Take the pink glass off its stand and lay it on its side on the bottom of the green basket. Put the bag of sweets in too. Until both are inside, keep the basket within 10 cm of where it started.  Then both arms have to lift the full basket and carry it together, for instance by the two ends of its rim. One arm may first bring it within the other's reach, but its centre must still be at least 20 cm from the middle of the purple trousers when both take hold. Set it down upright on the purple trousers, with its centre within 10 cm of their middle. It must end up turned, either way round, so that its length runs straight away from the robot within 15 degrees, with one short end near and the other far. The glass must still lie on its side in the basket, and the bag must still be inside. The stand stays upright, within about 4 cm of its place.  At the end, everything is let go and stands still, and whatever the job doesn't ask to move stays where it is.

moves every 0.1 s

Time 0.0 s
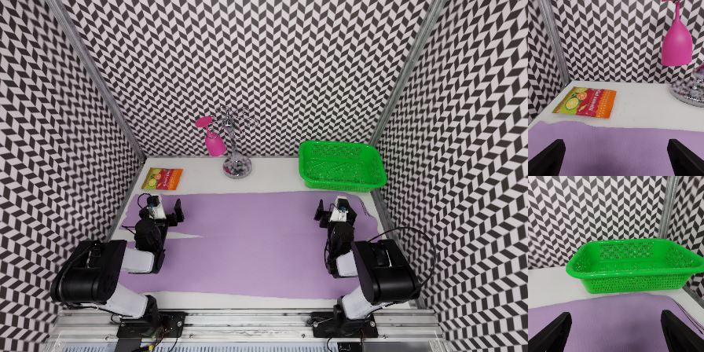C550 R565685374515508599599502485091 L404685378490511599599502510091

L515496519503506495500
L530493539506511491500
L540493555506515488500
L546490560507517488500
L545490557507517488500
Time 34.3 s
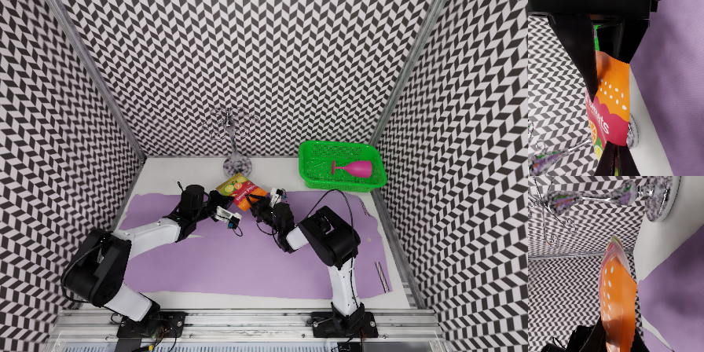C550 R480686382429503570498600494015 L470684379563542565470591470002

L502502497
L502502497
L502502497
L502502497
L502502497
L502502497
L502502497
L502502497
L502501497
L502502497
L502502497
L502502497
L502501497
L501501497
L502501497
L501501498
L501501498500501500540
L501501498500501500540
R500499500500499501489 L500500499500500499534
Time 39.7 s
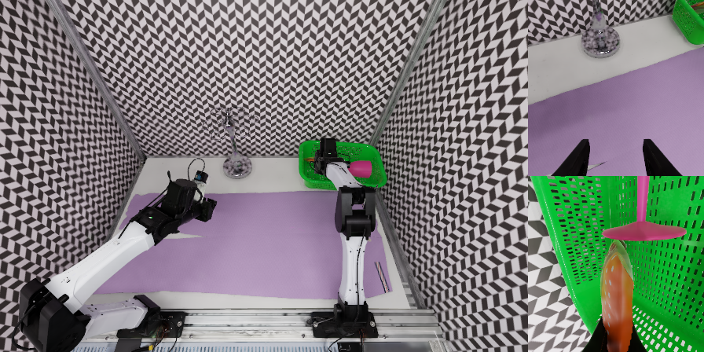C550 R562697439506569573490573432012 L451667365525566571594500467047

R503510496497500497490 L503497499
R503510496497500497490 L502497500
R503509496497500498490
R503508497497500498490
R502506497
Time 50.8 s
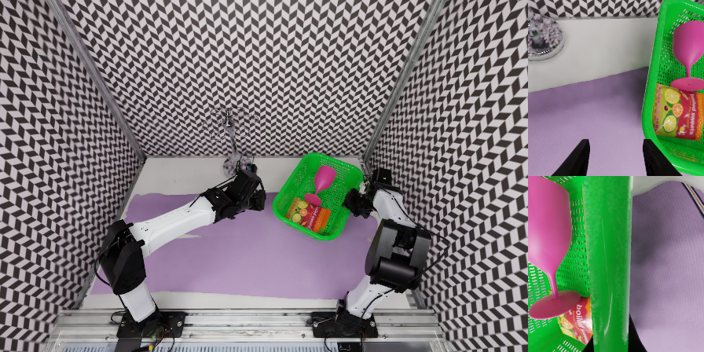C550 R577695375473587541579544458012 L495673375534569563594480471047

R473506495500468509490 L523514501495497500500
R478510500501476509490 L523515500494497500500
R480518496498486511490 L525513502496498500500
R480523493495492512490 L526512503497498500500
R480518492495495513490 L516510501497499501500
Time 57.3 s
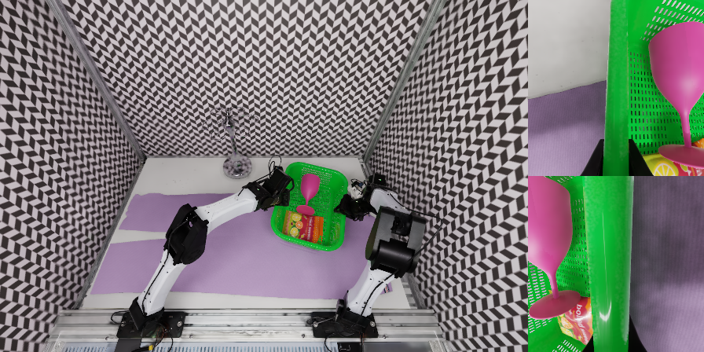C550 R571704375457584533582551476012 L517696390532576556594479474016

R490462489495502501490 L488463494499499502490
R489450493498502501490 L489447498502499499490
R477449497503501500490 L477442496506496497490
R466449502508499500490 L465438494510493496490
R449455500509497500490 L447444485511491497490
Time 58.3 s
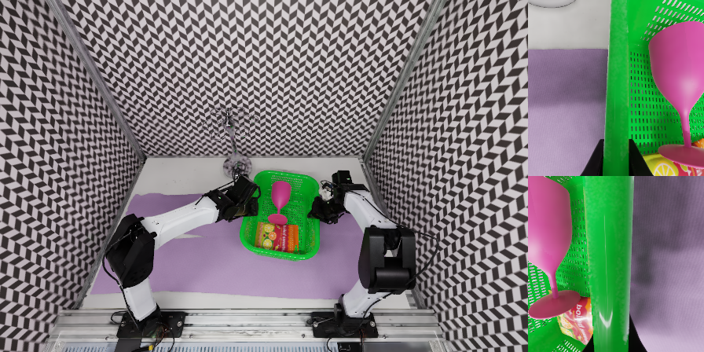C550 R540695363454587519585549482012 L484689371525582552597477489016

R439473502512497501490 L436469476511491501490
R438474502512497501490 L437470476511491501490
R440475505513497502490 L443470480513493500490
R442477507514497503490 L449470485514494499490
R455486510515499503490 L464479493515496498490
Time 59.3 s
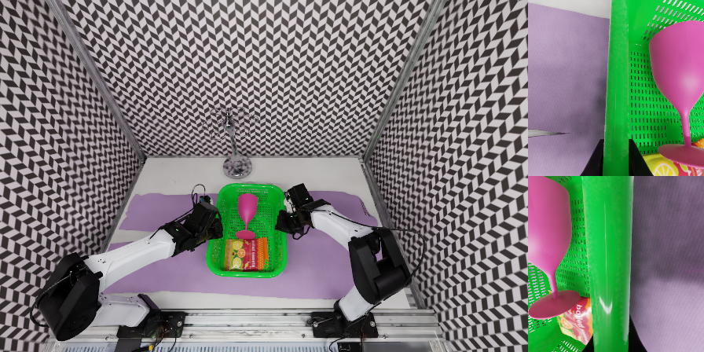C550 R511703355452586518587549496012 L455697357518578559597477500016

R489504510506499503490 L495495505508499501490
R492507505503499502490 L494500501504500502490
R493505503 L494499501503500502490
R493504502 L495497499
R493504501 L496497499
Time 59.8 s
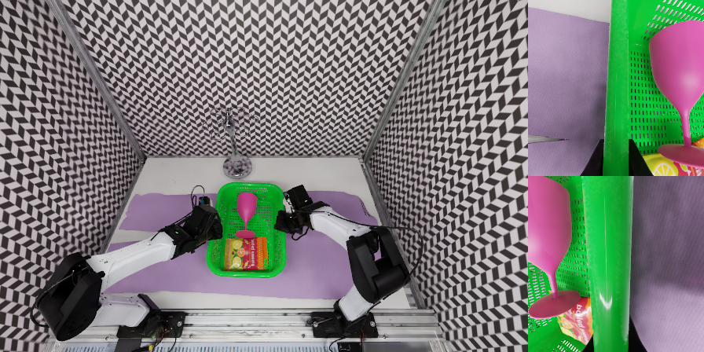C550 R511704357452585521587550498012 L454698357518576562597477500016

R493503501 L496496499
R493503501 L496496499
R493503501 L496496499
R493503501 L496496499
R493504501 L496496499
R493503501500500502540 L496496499502500502533
R493503501500500502540 L496496499502500502533
R494501504500501502536 L495496499502500502526
R499492513503504502508 L493496499502499503500
R501492512503504502500 L492497498501499504500
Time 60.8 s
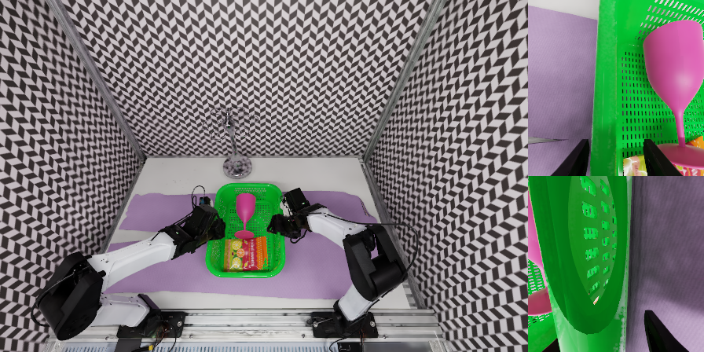C550 R509707354451586516587550500058 L455698357520576562597476499048

R501492512503504502500 L493495499502499503500
R501492511503504501500 L494496499501499503500
R500493510503503501500 L495498499
R501495505501502500500 L494504496498499503500
R503497501500500499500 L493506495497498503500
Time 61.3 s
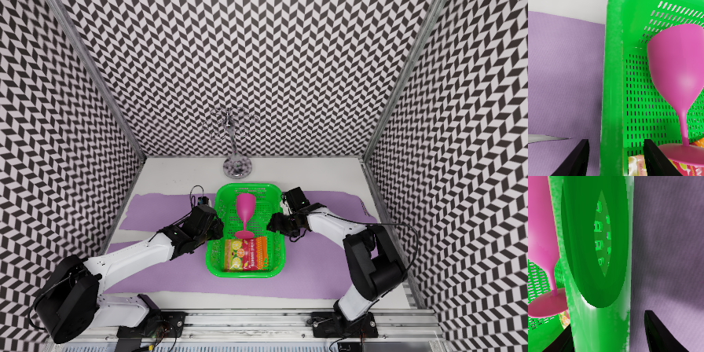C550 R508706355450585518586551498058 L453697357517576563598479500048

R509492494498499498500 L491499487496498504500
R514486488497498498500 L489492479495499504500
R519475484497497498500 L488481472496501502500
R521465481498496499500 L491474468496504501500
R524455481500495500500 L483470473497506500500
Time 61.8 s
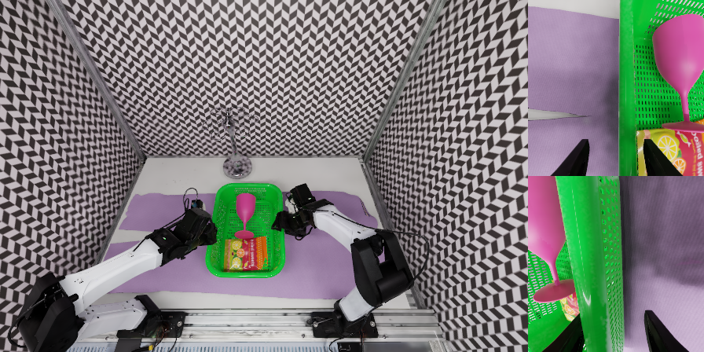C550 R513700353451586515586550495058 L448691349515578561598482499048

R526451479501495500500 L474469479496506500500
R536453480500494500500 L464464491500502497500
R543456481500494501500 L458459501503497496500
R553459490501497500500 L474471501502499496500
R556460495503499500500 L493484500500503497500
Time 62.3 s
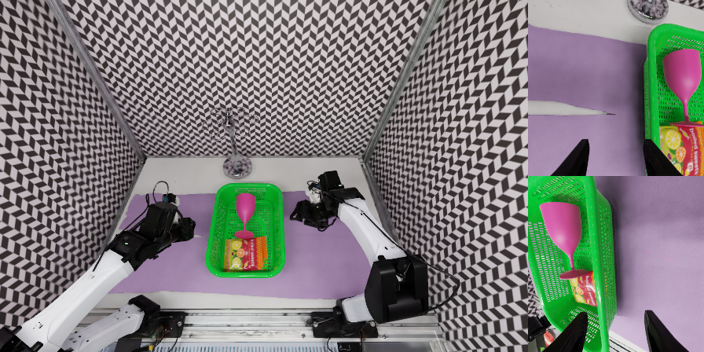C550 R531682354450584520585552494058 L432678347513575565598480503048

R536472493502497500500 L506496498498505498500
R515484488501494500500 L508499499498504498500
R498495483499492500500 L507497500499503498500
R495497485499494500500 L506497502499502498500
R496496489500495500500 L506496502
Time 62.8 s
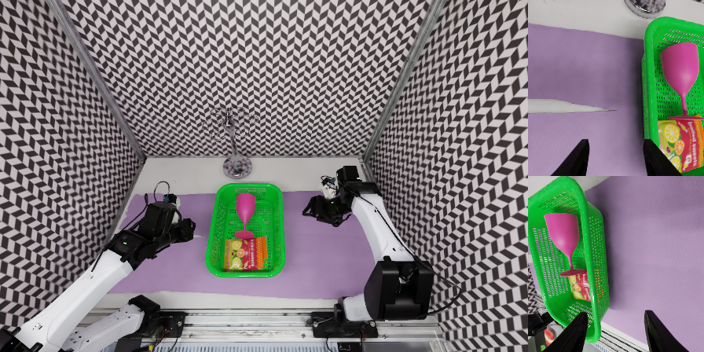C550 R539677354451585521586551494058 L433678347516576563598479501048

R496496490501496500500 L504496502
R496496492501496500500 L502497501
R497496495
R499499497
hold
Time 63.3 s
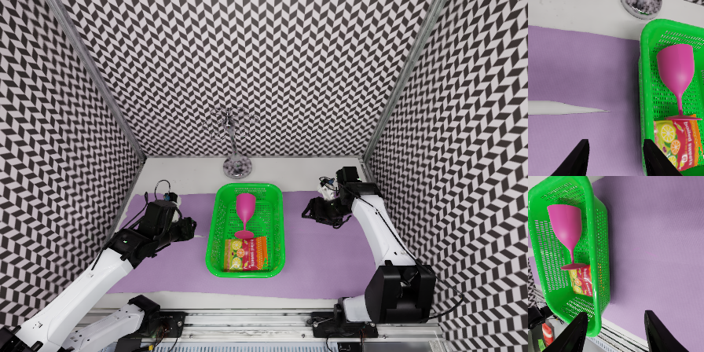C550 R538676352450584520586551498058 L434677347517576563598478500048

hold
hold
hold
hold
hold
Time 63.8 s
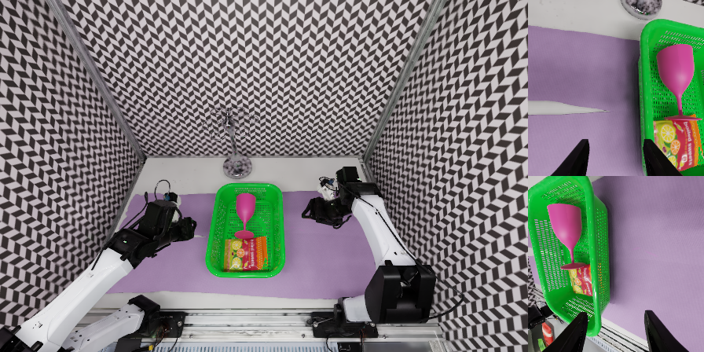C550 R538676351450584520586551498058 L434677347517576563598478500048

hold
hold
hold
hold
hold
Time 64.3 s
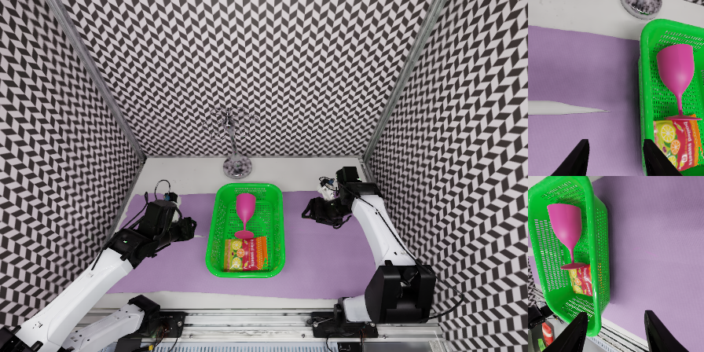C550 R538676351450584520586551498058 L434677347517576563598478500048

hold
hold
hold
hold
hold
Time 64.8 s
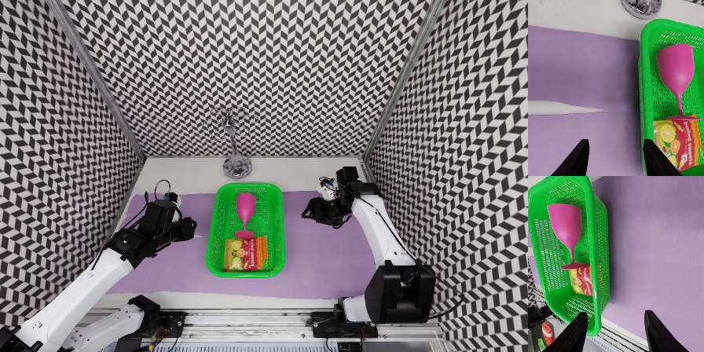C550 R538676351450584520586551498058 L434677347517576563598478500048

done
